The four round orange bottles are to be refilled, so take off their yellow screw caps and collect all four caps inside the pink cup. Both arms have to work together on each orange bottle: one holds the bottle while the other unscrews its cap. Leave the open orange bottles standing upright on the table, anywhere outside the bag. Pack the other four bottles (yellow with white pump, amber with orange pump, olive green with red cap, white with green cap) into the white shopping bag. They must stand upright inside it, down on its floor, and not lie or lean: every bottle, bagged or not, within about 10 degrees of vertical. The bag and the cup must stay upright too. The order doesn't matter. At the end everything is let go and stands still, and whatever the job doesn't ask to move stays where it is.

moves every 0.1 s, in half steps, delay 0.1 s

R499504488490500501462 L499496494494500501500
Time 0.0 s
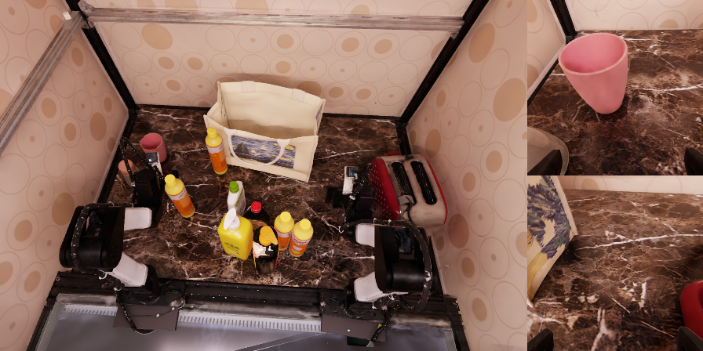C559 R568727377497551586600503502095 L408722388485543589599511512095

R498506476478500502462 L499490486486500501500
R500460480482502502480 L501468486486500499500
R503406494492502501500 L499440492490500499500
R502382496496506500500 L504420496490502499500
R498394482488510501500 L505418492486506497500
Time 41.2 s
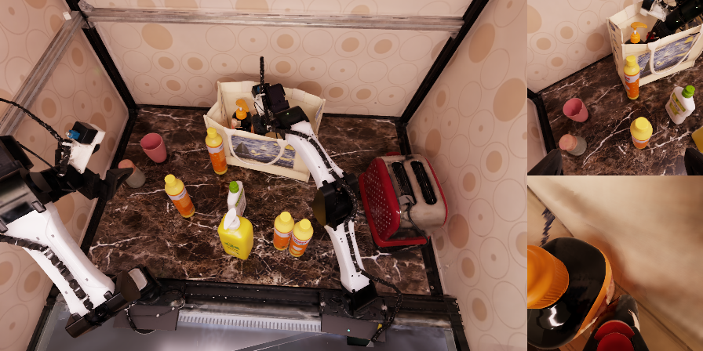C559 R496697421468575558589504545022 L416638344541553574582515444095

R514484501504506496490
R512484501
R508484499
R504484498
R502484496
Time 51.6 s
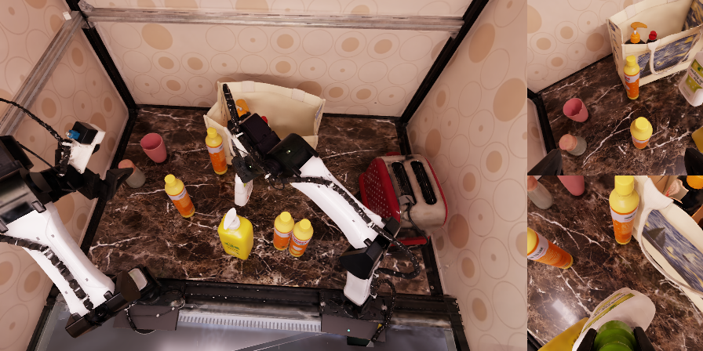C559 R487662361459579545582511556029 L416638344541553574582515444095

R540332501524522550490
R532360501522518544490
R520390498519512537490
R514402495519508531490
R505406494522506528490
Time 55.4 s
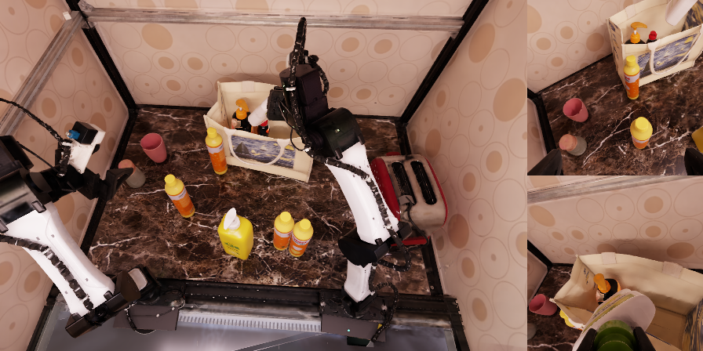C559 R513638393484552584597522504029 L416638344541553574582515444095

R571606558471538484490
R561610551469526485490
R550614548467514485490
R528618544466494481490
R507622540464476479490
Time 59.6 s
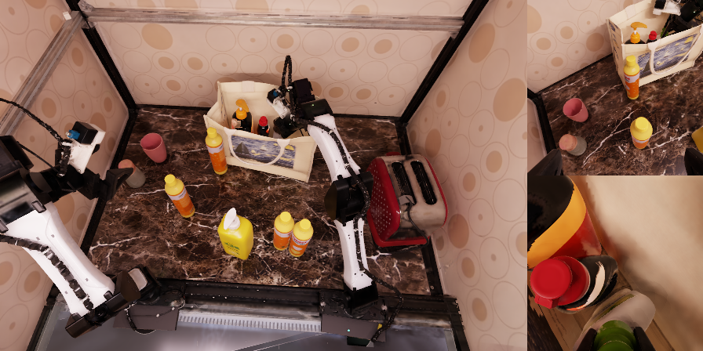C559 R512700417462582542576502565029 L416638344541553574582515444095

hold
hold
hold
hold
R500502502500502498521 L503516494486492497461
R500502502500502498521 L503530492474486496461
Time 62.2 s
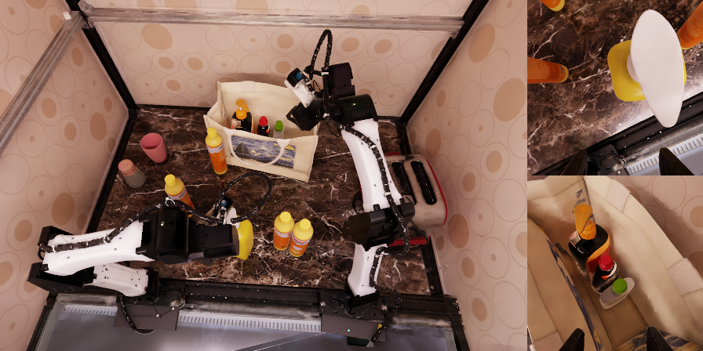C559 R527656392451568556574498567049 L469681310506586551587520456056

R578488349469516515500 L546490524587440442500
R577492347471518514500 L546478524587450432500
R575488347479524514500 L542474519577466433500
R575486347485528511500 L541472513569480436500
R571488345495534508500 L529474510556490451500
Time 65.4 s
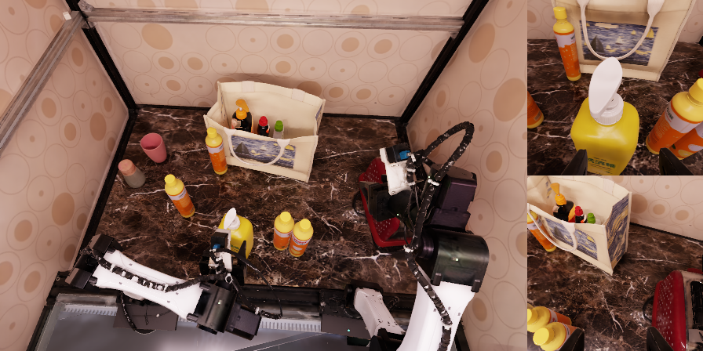C559 R559642333477559577596502527049 L477682313515539591598504481056

L523516564502504496500
L535514559498502480500
L544512550500502472500
L549508534501502470500
L545508528499500470500
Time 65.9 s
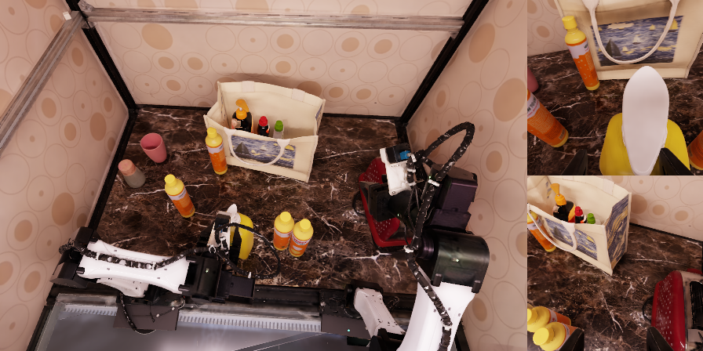C559 R560642333477559577596502527049 L474685324512539591598512482056

L543506514498500472500
L541506507496500472500
L538506501496500472500
L536506501496500472500
L536506501496500472500
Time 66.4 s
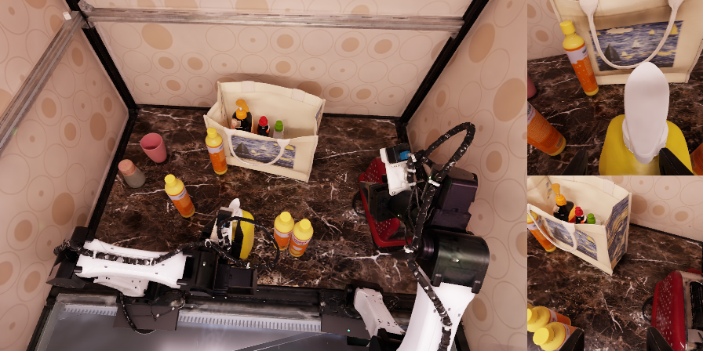C559 R559642333477559577596502527049 L475685325512537592598512482056

L534504499494500472500
L534504497494500474500
L532504495494500474500
L528502496494500478500
L524500496494500480500
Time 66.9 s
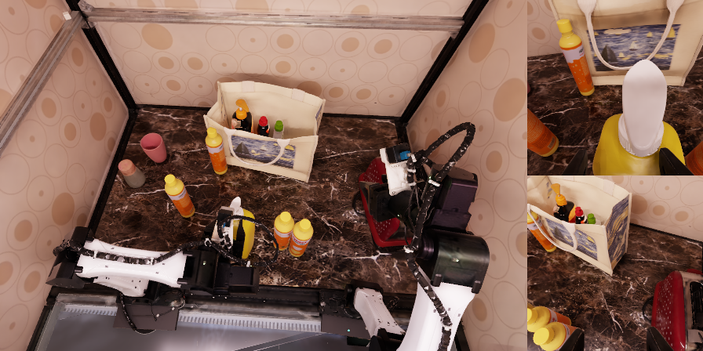C559 R559642333477559577596502527049 L477686326514538592598506482056

L520500498497500484500
L514496499499500488500
L508492501503498492500
L504490502504498496500
L502490502
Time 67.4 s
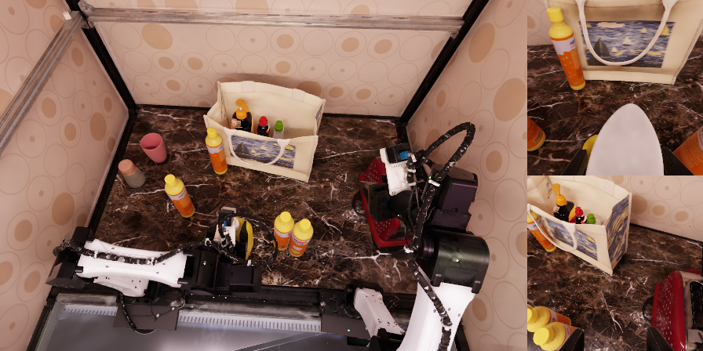C559 R559642333477559577596502527049 L479687325516540590598501482056

L502488502
L500486502
L500486502
L500488502
L500490502
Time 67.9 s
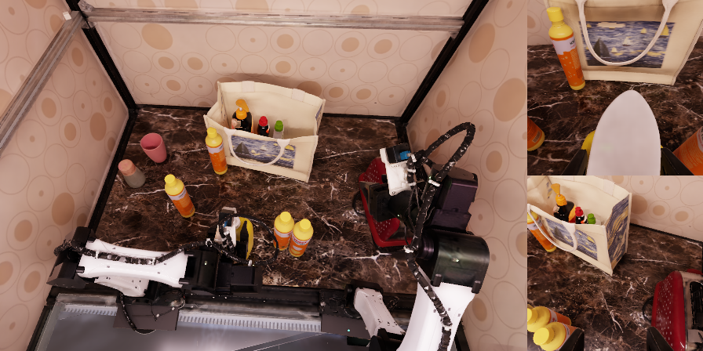C559 R559642333477559577596502527049 L480686325516539591598500482056

L498494502
hold
hold
hold
L500500500500500500460
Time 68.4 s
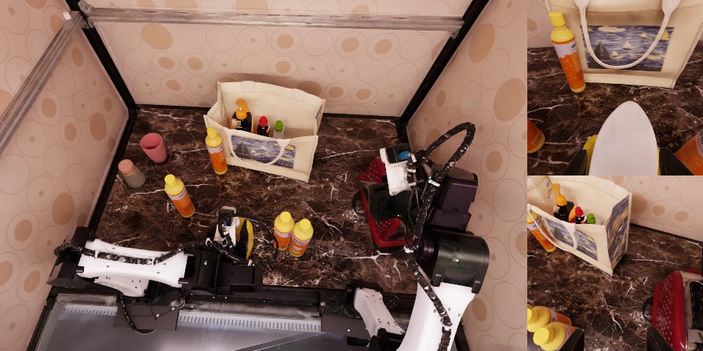C559 R559642333477559577596502527049 L479686326516538591598500483046

L500500500500500500460
L500500500500502500463
L502504498498502500466
L502504498498502500466
L500504498498502500466
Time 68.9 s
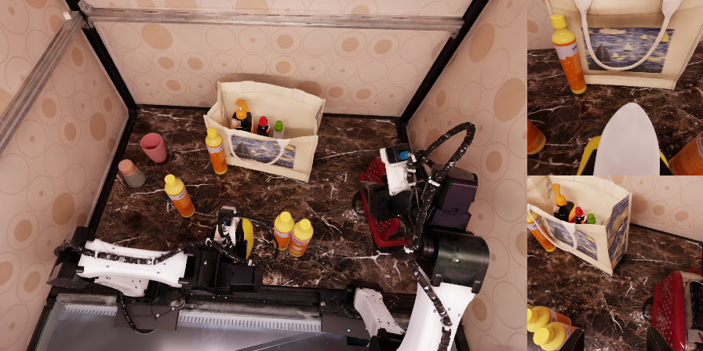C559 R559642333477559577596502527049 L479685326516538591599500483034

L500484502505500494490
L499466506513496489490
L493436511519494488490
L489406513527494488490
L486380519529492486490
L484354525533490485490
L485334537529488484490
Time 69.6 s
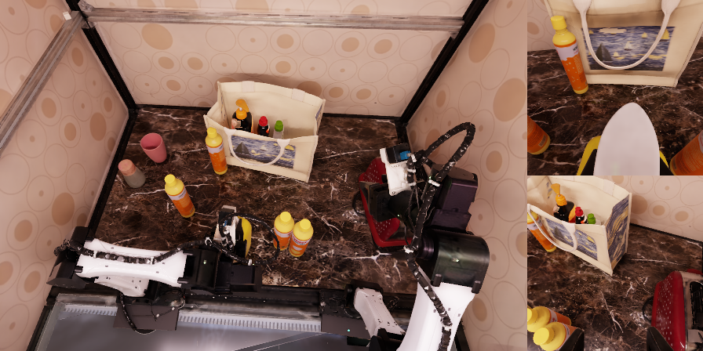C559 R559642333477559577596502527049 L479681326515539591598505482034

L488324549525486482490
L487324559515488485490
L485330565509492489490
L489340565500502496490
L497350564494514499490
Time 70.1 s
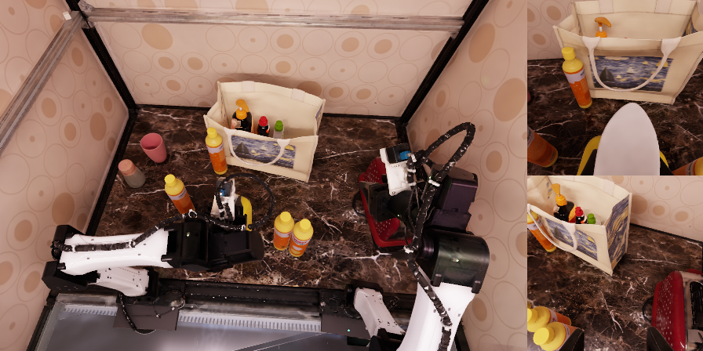C559 R559642333477559577596502527049 L479662335513544589599502484034

L511354559490534499490
L521356554488550497490
L526348552493570489490
L532338551498582478490
L538340543503592464490
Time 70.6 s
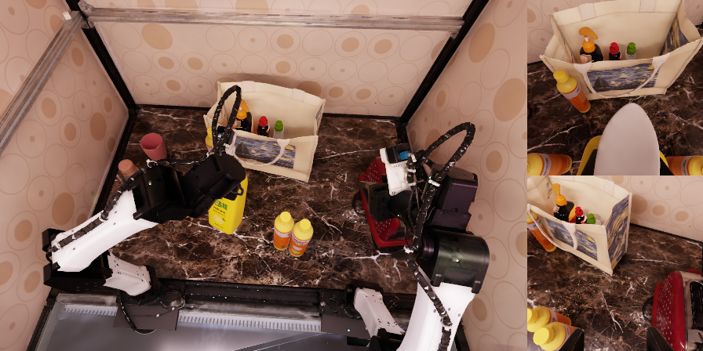C559 R559642333477559577596502527049 L478645349529563572592503460034

L545342532508596453490
L547348530511590439490
L547348532514584429490
L540348541522568426490
L534344545530556425490
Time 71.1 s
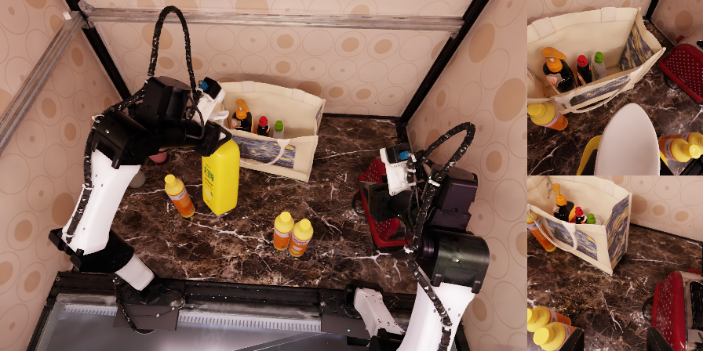C559 R559642333477559577596502527049 L475637367562564546572477434034

L537346529537546435490
L539346515543538440490
L541348490546532448490
L540352473542530452490
L537358467538528455490
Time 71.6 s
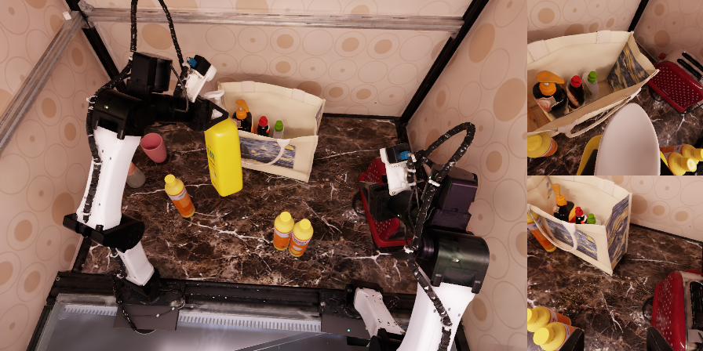C559 R559642333477559577596502527049 L475635375570557542566471430034

L535362467538526457490
L534368469539524459490
L534370469539522461490
L530372473537520461490
L524378476537518465490
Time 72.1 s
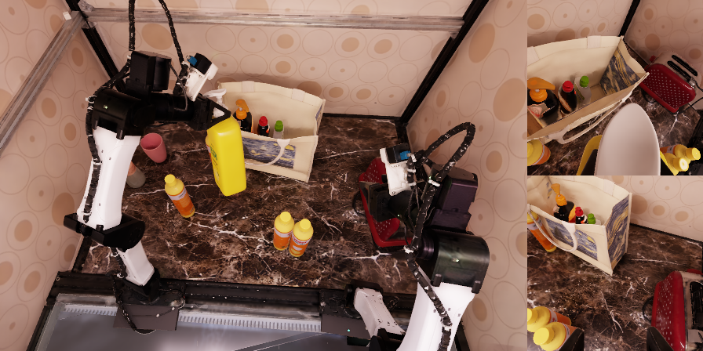C559 R559642333477559577596502527049 L477631374575551541561469427034

L522390478533516467490
L519412484530514473490
L515434493524510480490
L515456507519508486490
L514478521513504493490
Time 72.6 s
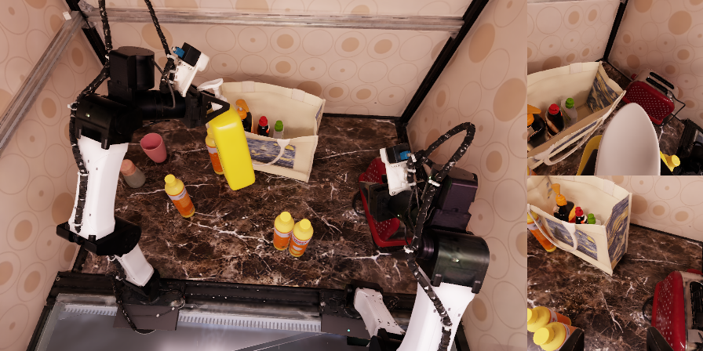C559 R559642333477559577596502527049 L478619367583538540552469420034

L513494531510500497490
L509498531510496499490
L509500531508496501490
L506506528504496502490
L504510522
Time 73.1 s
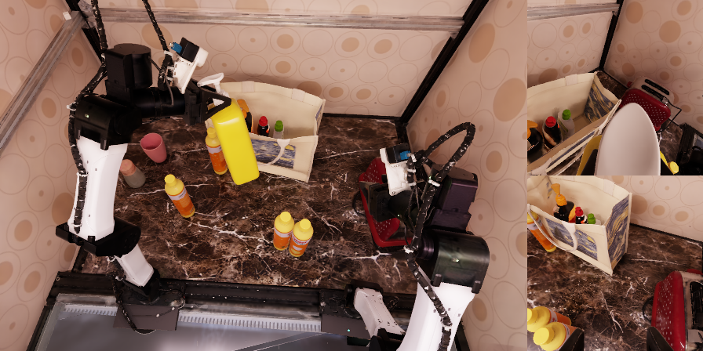C559 R559642333477559577596502527049 L479617370585535540550471419034

L499504510
L496496502
L496492496
L496492496
L498492494
